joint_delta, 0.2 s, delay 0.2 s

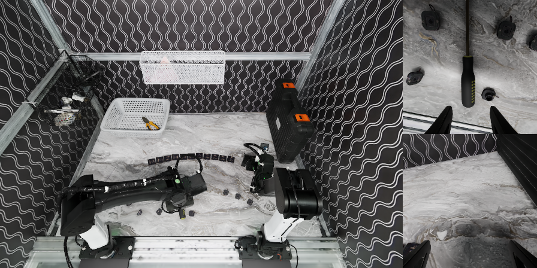R joints -3 96 23 47 0 9, 394 -324 60, 89 -4 -45, -11 -98 -14, 93. L joints -68 99 71 -59 -9 -82, 151 25 87, 16 2 -99, 27 -96 2, 45. Camera -125 -62 879, 63 0 -78, 0 -100 0

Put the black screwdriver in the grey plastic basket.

L493513496497492493501
